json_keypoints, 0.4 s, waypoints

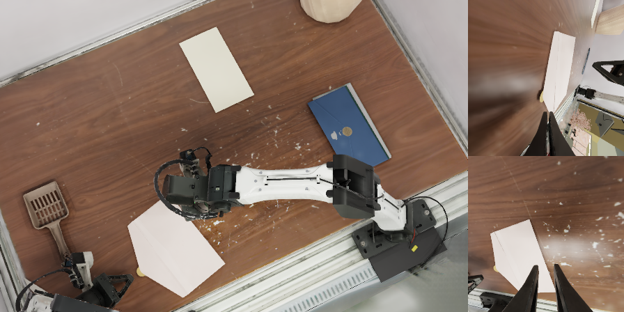R 243 103 82, 20 17 -96, -6 -98 -19, 24. L 158 317 41, 19 -79 -58, 13 -57 81, 5. Camera -50 149 1398, 26 -13 -96, -43 -90 0
{"right": {"points": [219.1, 81.7, 197.4, 244.1, 123.9, 85.8, 241.7, 81.2, 77.6]}, "left": {"points": [134.8, 411.8, 110.2, 159.5, 309.8, 50.8, 156.3, 324.0, 30.3]}}

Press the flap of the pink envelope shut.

{"right": {"points": [203.7, 104.4, 187.2, 209.0, 132.2, 68.6, 214.0, 89.0, 66.7]}, "left": {"points": [134.6, 411.4, 110.3, 159.3, 308.6, 52.1, 155.9, 323.2, 30.7]}}
